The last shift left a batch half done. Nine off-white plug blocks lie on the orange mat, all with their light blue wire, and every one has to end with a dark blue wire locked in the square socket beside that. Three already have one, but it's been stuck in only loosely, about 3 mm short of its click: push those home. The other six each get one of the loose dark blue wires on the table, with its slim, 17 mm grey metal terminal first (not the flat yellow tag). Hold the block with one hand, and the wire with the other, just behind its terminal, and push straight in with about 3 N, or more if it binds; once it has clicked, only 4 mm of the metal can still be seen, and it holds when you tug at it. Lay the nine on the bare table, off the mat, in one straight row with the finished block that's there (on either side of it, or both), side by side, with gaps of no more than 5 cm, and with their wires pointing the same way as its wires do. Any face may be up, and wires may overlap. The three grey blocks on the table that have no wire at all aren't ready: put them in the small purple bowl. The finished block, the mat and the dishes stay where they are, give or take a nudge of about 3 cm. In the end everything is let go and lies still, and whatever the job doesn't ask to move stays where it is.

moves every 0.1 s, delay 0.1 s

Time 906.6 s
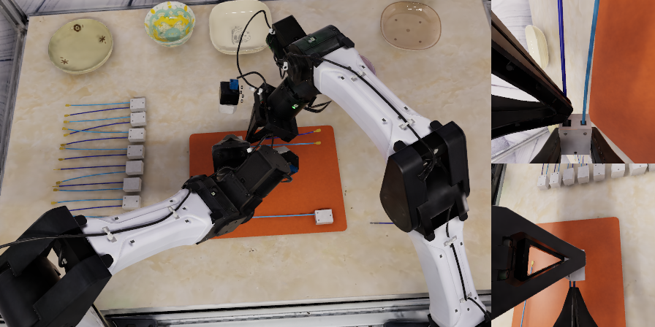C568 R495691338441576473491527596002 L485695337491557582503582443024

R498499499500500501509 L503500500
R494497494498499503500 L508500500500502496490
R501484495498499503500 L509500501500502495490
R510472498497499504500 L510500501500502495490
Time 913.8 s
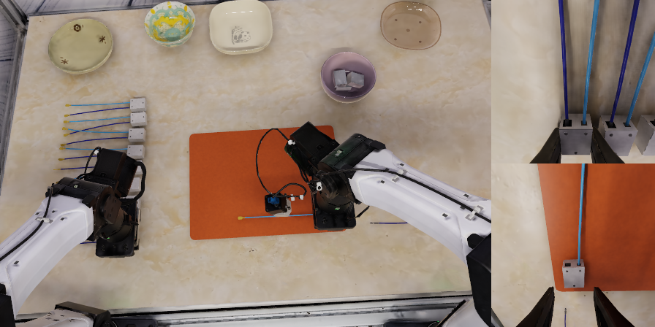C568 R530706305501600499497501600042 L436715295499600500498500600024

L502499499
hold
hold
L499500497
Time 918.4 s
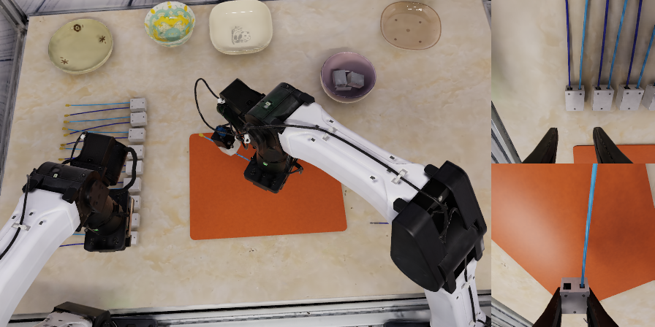C568 R504697321499600500551500586024 L436701295500600499498501600033

R501536495498513499490
R500527497500509500490
R496521501502506501490
R493516505503504502490
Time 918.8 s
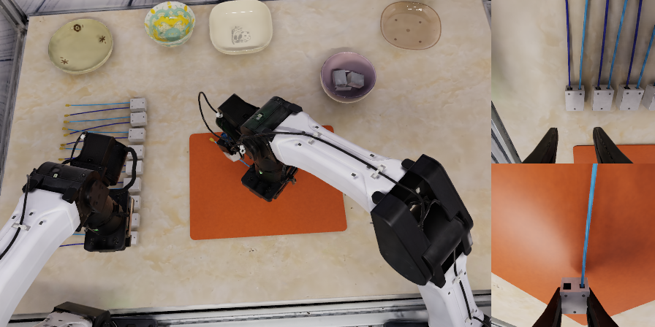C568 R505707319503600497561501579024 L436701295500600499498501600033

R494515504503503502490
R495515503
R496511502
R496507502
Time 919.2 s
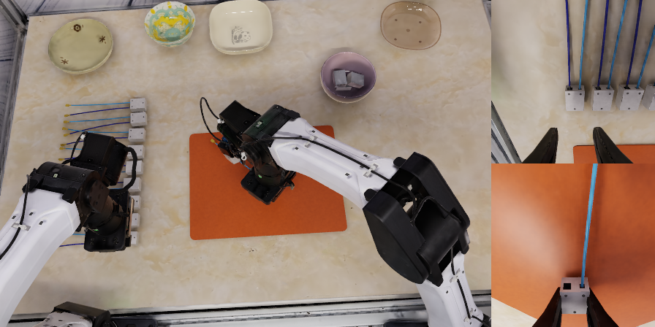C568 R505713320501600498563501578024 L436701295500600499498501600033

R496502501
R497500500
R498501499500501500517
R498501500500501500517
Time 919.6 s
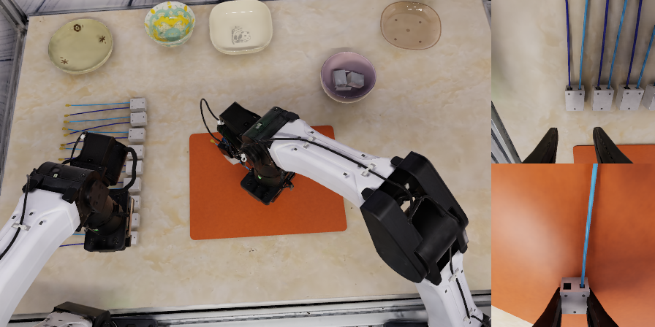C568 R505714320501600499563501578024 L436701295500600499498501600033

R498501500500501500515
hold
R499492499
R499485499
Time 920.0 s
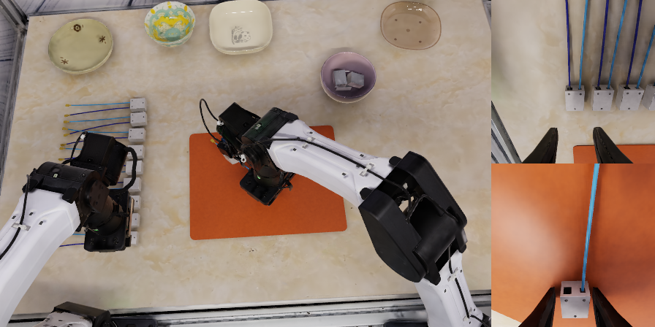C568 R504714320500600499563500578040 L436701295500600499498501600033

R499478499 L514499504500504500500
R499472501 L529498508500508500500
R499468501 L541496511500511500500
R501472501 L534497510501507499500
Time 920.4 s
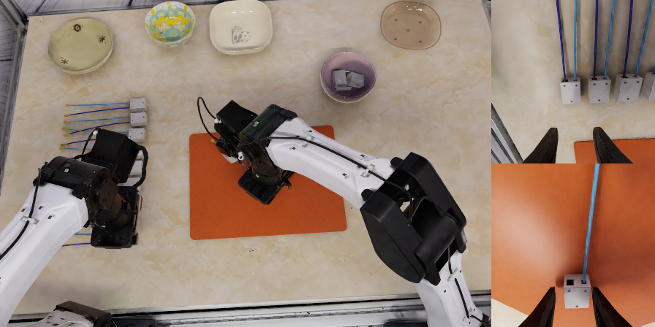C568 R504711320501600498563501577040 L441701297500600498506502600033

R513476496501497504487 L533497510501506499500
R524478492502493508487 L536497510501506499500
R533477489503490512492 L543496511500509499500
R525475499505491513500 L534497508500506499500
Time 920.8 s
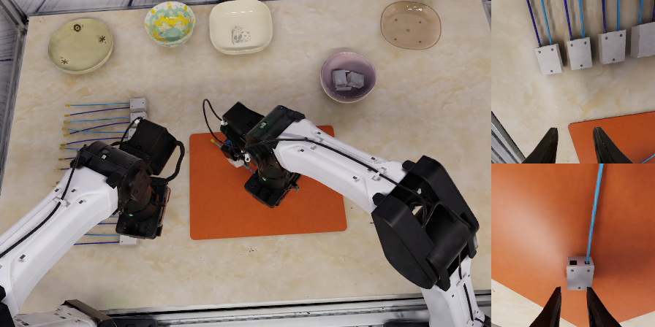C568 R508709316501600495561503579027 L452700301499600498517502599033

R521476504508489514500 L533499508500506499510
R520481502508487515500 L535499508500507499510
R526483496507485515500 L543500510499509499506
R520482499507488513500 L535500506499507499500
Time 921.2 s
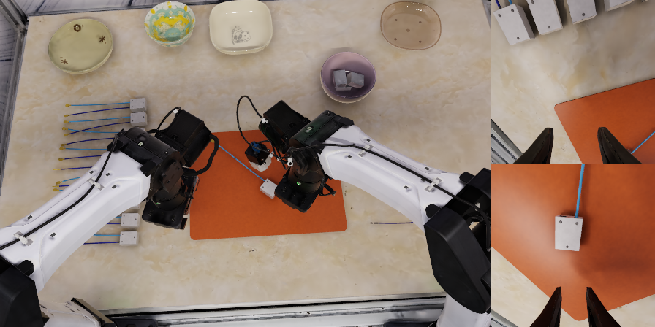C568 R519706313491600496555508583027 L464699305500600499527501596043

R519482501508487514500 L533504505499507500500
R520484499509486515500 L534507504499508500500
R527485494508485515500 L541509507499510500500
R521484498508487513500 L532509505499508500500
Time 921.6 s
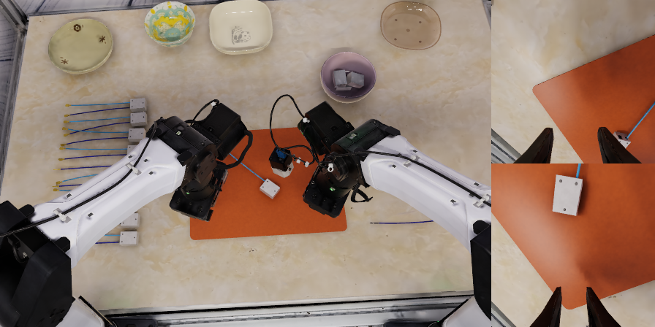C568 R528705311480598497546512588027 L475700309500600500536501593043

R519487499509486513500 L532509506499509500500
R520492497509485514500 L535510507499510499500
R527496492509485514500 L542512508499512499500
R522494496509487512500 L533511503498510500500
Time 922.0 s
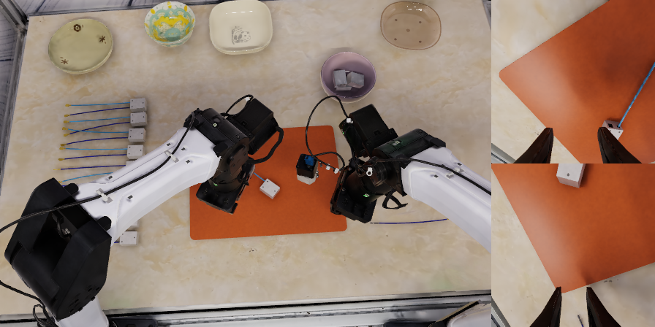C568 R537705308470596498537513592027 L486702313500600500545500590043

R519493496511486513500 L532511503498510500500
R520495496512485514500 L534511504498511500500
R524497493511485514500 L537512505498512501500
R521496495511486512500 L531512500498511501500
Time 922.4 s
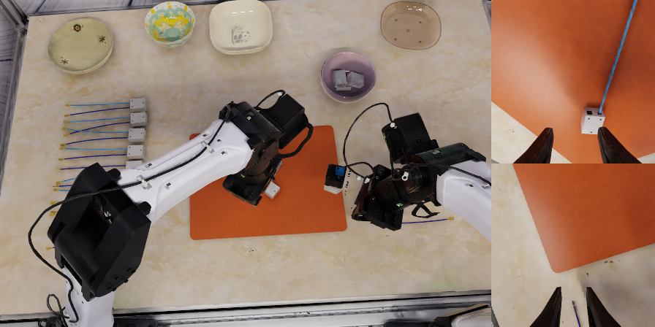C568 R547706306461592499528513595027 L498705318501600501554499584043

R515494495511486511500 L515509495497507502500
R513494495511487511500 L503505493497504502500
R512494495510489510500 L499502493497502502500
R511494496509490509500 L499503493497501502500
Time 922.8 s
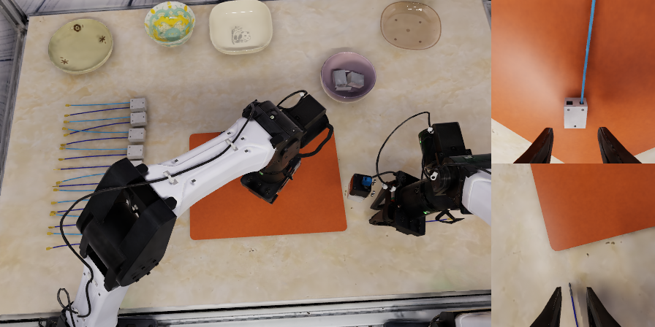C568 R554708304453588501519509598027 L504707319501600501559499580043

R507493496508491507500 L499503494497501502500
R505494495506492507500 L499504494497501501500
R504495493504493506500 L499504495
R505496492503494506500 L499503496
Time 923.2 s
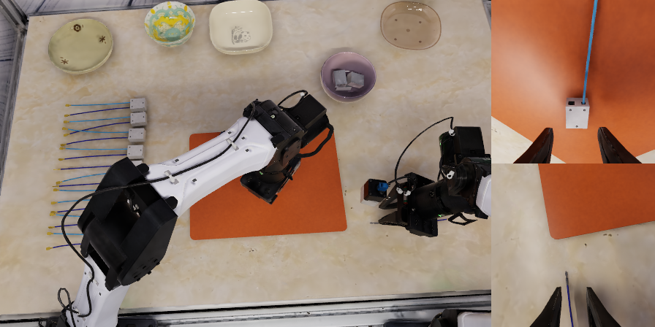C568 R558708304448586503513504599027 L504707318500600500560500580043

R505497492502495506500 L499502497
R504498491502495506500 L499502497
R501497492501496505500 L499502498
R498496493500497504500 L499502498
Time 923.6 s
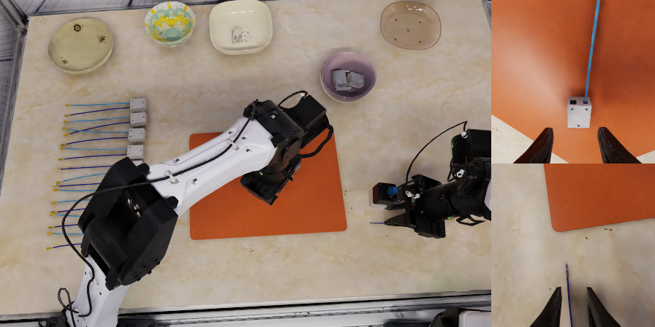C568 R560708304446584504510502600027 L504708318500600499560501580043

R497495494500498504500 L499502499
R497495495500499503500 L499502499
R498495495499499503500 L499502499
R498496496 L499501499
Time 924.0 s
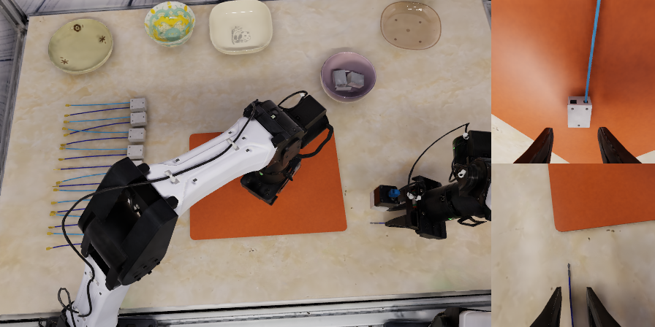C568 R560708303445583503508501600027 L504708318500600498560501580043

R499497497
R499497499
R500498500
R501498501
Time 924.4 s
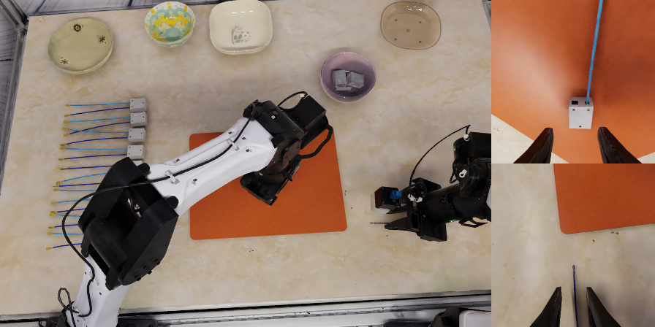C568 R560708302443582502507503600027 L504708318500600498560501580043

R501499502
R501499502
R500499502
hold
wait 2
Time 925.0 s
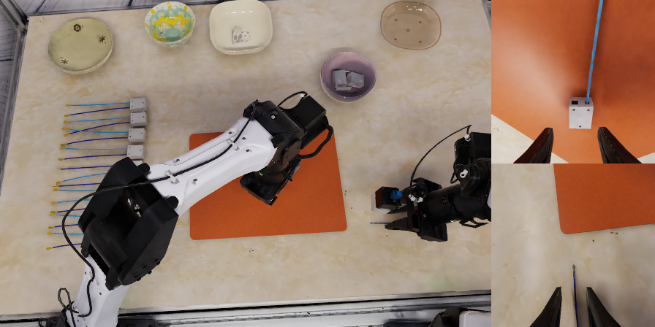C568 R560707302443582502507503600027 L504708318500600498560501580043

hold
R502503501501498500500 L502502503501501501500
R504506501501496500500 L503503507501502501500
R504511501501496500500 L503502507
R503516501 L504498507
R502517502 L504499507
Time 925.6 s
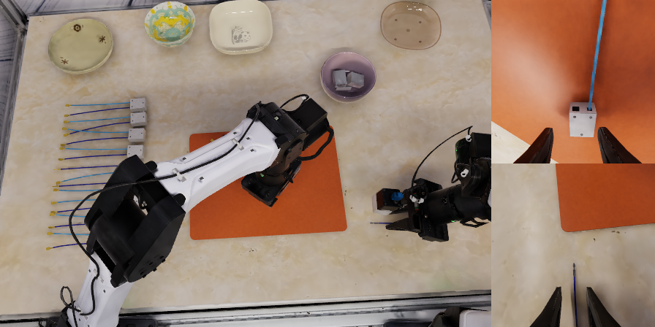C568 R560708302443582501505502600027 L504711317498600496561504579043

R501516501 L504502507503501498500
R500513499 L504503507503501498500
R500512499 L503506507
R500511498 L503508507
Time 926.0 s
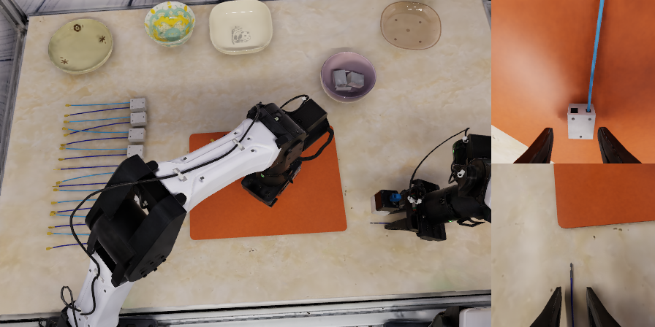C568 R561711303443582502504501600027 L504711318499600497562503579043

R500511498 L503509506
R500512497 L503509507
R500512497 L503508506
R500511496 L503505507
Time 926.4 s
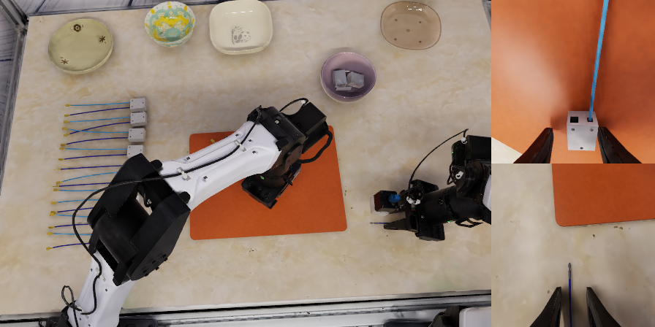C568 R561713303443582502504500600027 L504714317498600497562504579043

R500510497 L503504507
R500508497 L503502506
R500507497 L502501506
R500507496 L502501506
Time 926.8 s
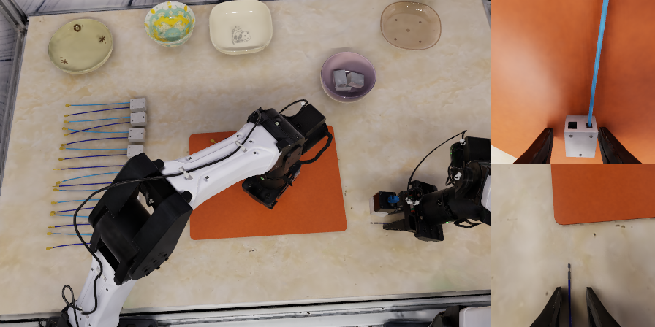C568 R561714303443582502504500600027 L504715318499600497562503579043

R500507496 L502500506
R500506496 L502500506
R500506496 L502500505
R501506497499499498473 L501500503501500500477
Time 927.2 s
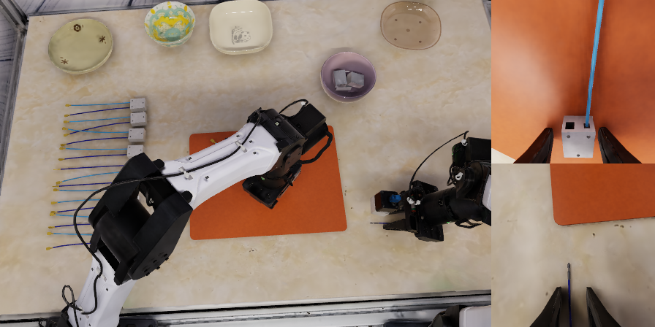C568 R561714303442581503505501600027 L505715318500600498562502578043

R501506496499499498473 L501500502501500500477
R502506498499499498491 L500500501500500500487
R502506497499499497500 L500500501500500501495
R502506497499499497500 L500500500500500501495
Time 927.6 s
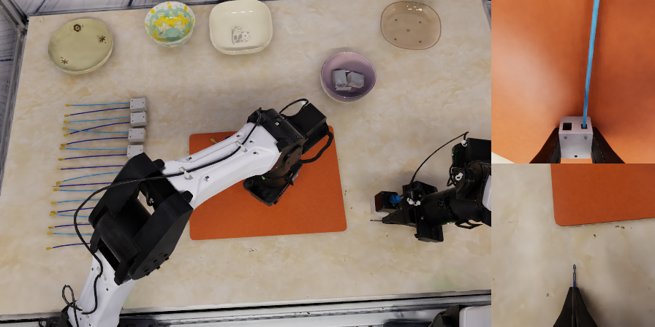C568 R560714303441581502505501600001 L505716319500600499562501578025

R502506497499499497500 L500500500500500501495
R502506497498499497500 L499499501500499500476
R502506497498499497500
R502506497499499497500
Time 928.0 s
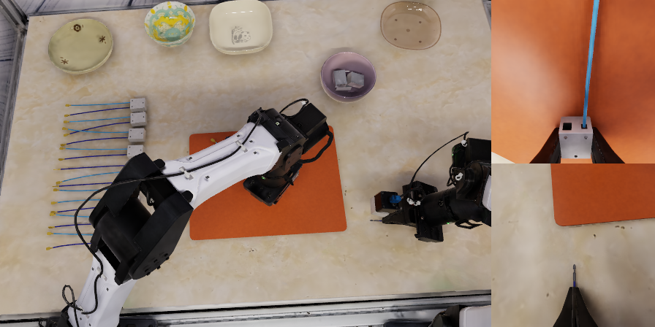C568 R560714303441581502505501600001 L505716319500600499562501578024

R502506497499499497500
R502506497499499497500
R502506497499499497500
R502506497498499497500
R502506497498499497500
R502506498499499497500
R502506497499499497500
R502506497499499497500
R502506497498499497500
R502506497498499497500
R502506497499499497500
R502506497499499497500
R502506497499499497500
R502506497498499497500
R502506497498499497500 L500492500
R502506497498499497500 L500485500
R502506497499499497500 L500474500
R502506497499499497500 L502465500
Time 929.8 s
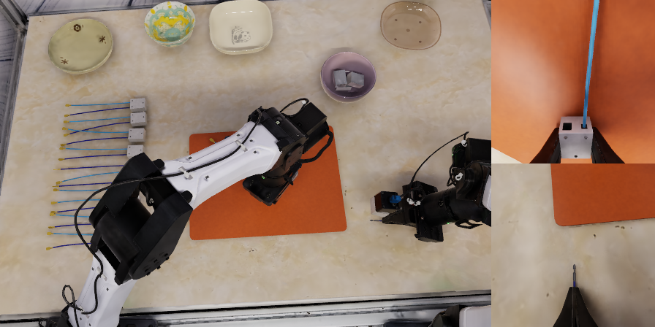C568 R560714303441581502505501600001 L505714319499600498562502578024

R502506497498499497500 L501455500500505499490
R502506497498499497500 L500448499501509499490
R502506497499499497500 L499442499501513498490
R502506497499499497500 L497453497501512499490
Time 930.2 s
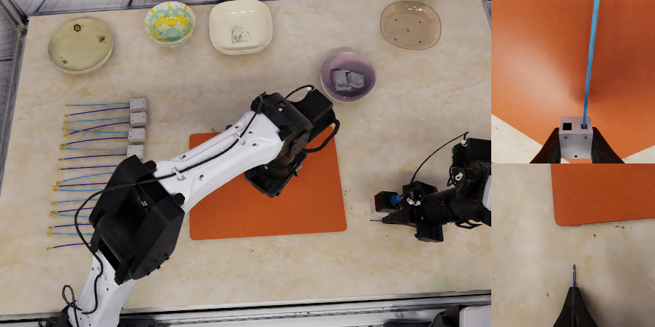C568 R560714303441581502505501600001 L506705320498600498564502577024

R502506497499499497500 L494460497503517499490
R502506497498499497500 L492466499505521500490
R502506497499499497500 L491474502508526500490
R502506497499499497500 L492479505511528499490
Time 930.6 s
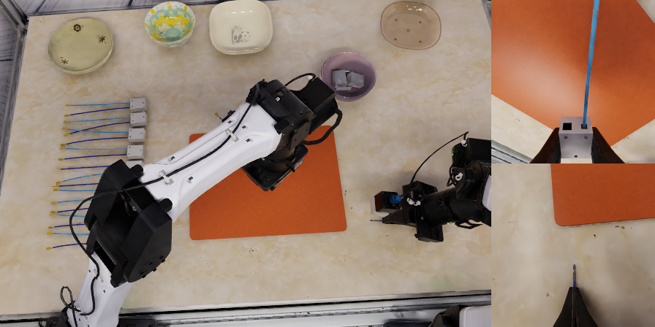C568 R560714303441581502505501600001 L504697320496600500575503567024

R502506497499499497500 L493484506512529500490
R502506497498499497500 L496488509513530500490
R502506497499499497500 L499490512514530500490
R502506497499499497500 L499490512515530500490
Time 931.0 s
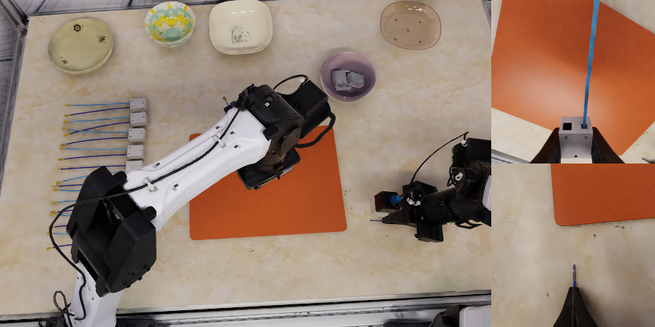C568 R560714303441581502505501600001 L499695321493599508589503546024

R502506497499499497500 L500489512515530500490
R502506497499499497500 L502487513516531500490
R502502497498499497500 L503487514516531501490
R502498497499499497500 L503487515516530502490
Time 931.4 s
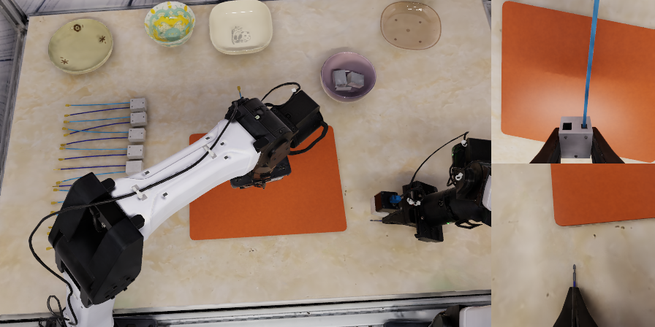C568 R560714303441581502505501600001 L495696322491598519598505522024

R502495497499499497500 L503487515515530503490
R502492497499499497500 L503487515515530503490
R502488497498499497500 L502487514516529504490
R502485498 L502487514516529505490
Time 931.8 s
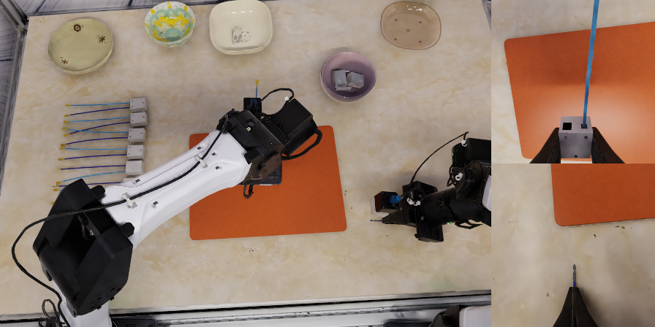C568 R560714303441581502505501600001 L493697324490595529599512496024

R502480500 L503486515516529506490
R501476502 L504485515516529506490
R500472502 L504485515516528507490
R499470501 L504485515516528508490
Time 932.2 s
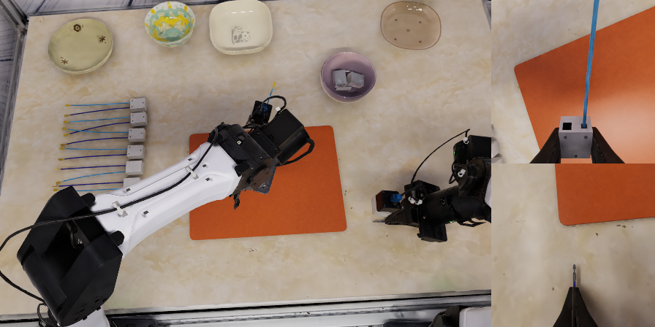C568 R561711302443582500504503600001 L489698326488591540593524472024

R488471509499499500500 L505485515516526507490
R477472517497499501500 L505485515515524507490
R473476520496499501500 L506484513514520505490
R471478522494501501500 L507483513514519505490
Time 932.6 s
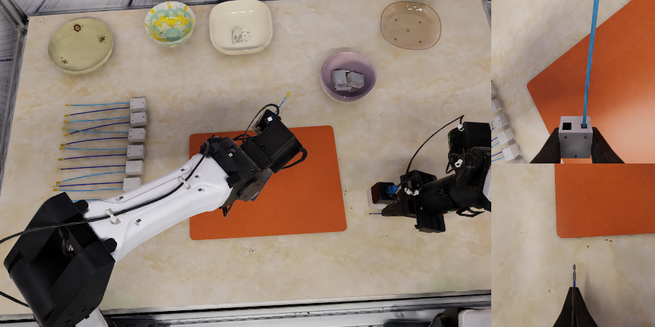C568 R557705306444583499500501600001 L487698328487586549581538454024

R470480523492502501500 L507483512514519505490
R471480522493503501500 L507483511513517504490
R470479523493503502500 L507483512513517505490
R469478522493503502500 L506483512513518506490
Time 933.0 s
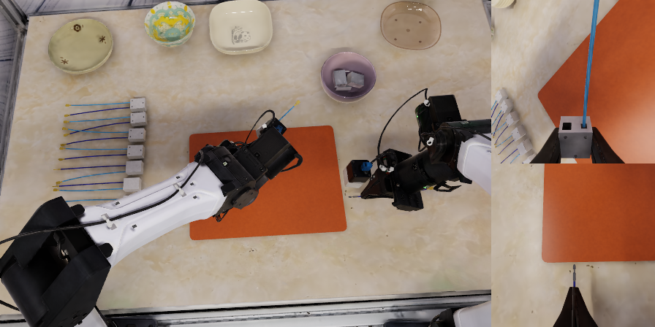C568 R548702313444583494497505600001 L485698330487582556568549445024

R471478521493502502500 L507484511513517505490
R469477522493502502500 L506484511513517506490
R468477521492502502500 L507483512513517506490
R470478519492502502500 L507482512513516505490
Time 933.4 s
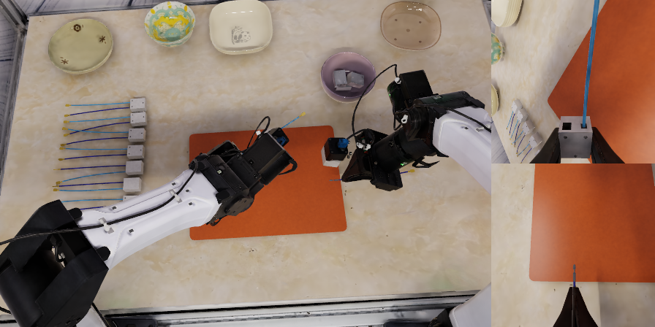C568 R538698321445583490496509599001 L483699331486577562553559439024

R468477519492501503500 L507482512513516506490
R467476519491501503500 L506481512514516507490
R469477517492501503500 L506481512513514506490
R468477516492501503500 L506482512513514507490
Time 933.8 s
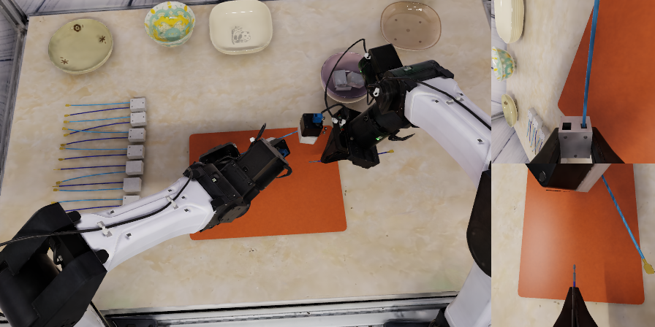C568 R529694329445582485494513599001 L482699332486572568535568436024

R467476515491501503500 L506481512513515507490
R469476515491501503500 L506481512513514506490
R468476515491501503500 L506481512513514507490
R469477512490501502500 L507480512514514507490
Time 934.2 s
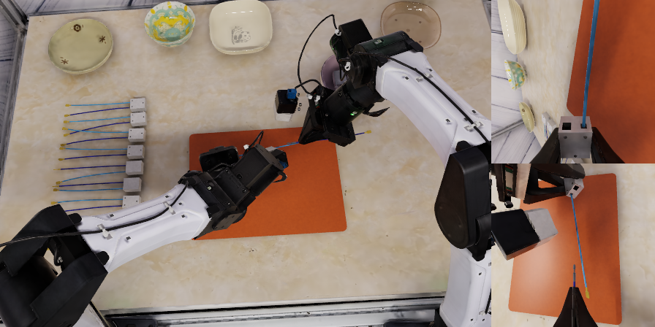C568 R519691337445581482492517598001 L480700333486567573517574435024

R470477511490500502500 L506480512513513506490
R473487500491501502500 L510480510511509502490
R479496489491501502500 L514478510510506498490
R483501483492502501500 L515479509509504495490
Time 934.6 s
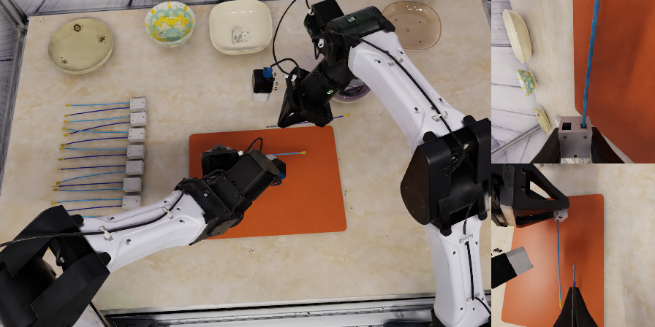C568 R510688343445580478490520598001 L479700335487562577501578438024

R484502488494502502500 L515481508508503494490
R485501493496502502500 L515482507507502493490
R486497497498502503500 L515483507506502493490
R487497498499502503500 L516483506506502493490
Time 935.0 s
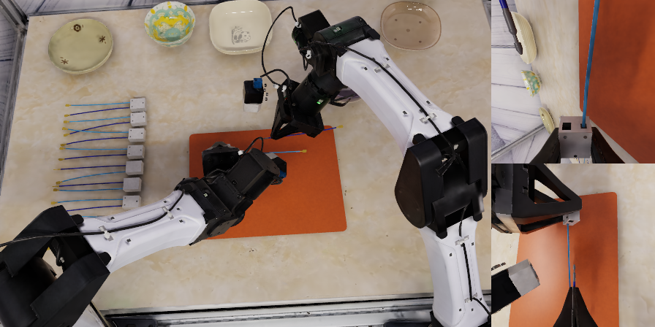C568 R506691339446580474490525596001 L480699335487560579500580439024

R489498497498502503500 L516484506506502493490
R489496497498502503500 L519484507506502493490
R487493498499502503500 L521484507505502493490
R486491498499502503500 L522485507505501493490
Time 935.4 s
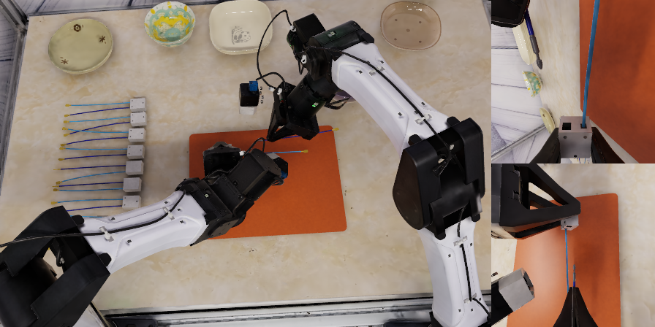C568 R505693339446580474491525596001 L481698336487560579500580440024

R488492498498502503500 L518487506505501494490
R491492498498502503500 L513490504504501494490
R494492499498502503500 L510490504504501495490
R494492500499501503500 L510490504504501494490
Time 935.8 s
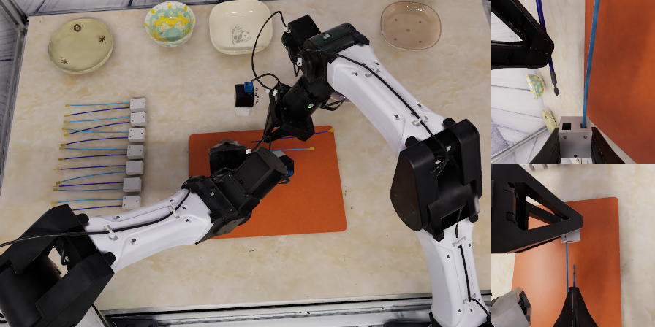C568 R503693339446580475491525597001 L483697336488559580500581441024

R495492499498501503500 L510490504504501494490
R495492499498501503500 L510490504504501494490
R495492500499501503500 L510490504504501494490
R496492500 L509491504503501495490
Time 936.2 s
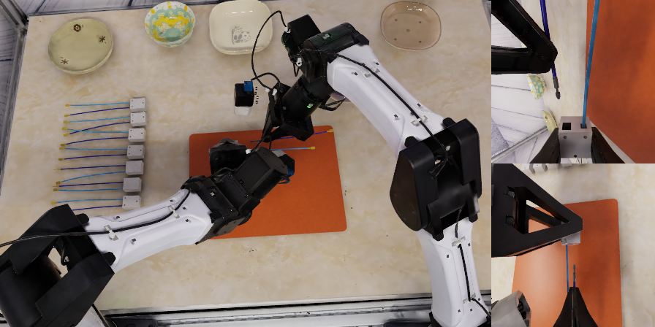C568 R502692339445579474491525596001 L484697337489558581501581442024

R498494499 L506493503502500496490
R499496499 L504495502
R500498499 L503496501
R500498499 L502497501
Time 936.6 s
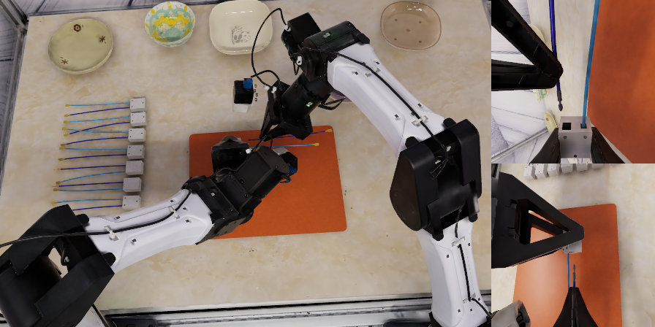C568 R501691339443578474492526596001 L485696337491557582503582443024

L501498500
hold
hold
hold
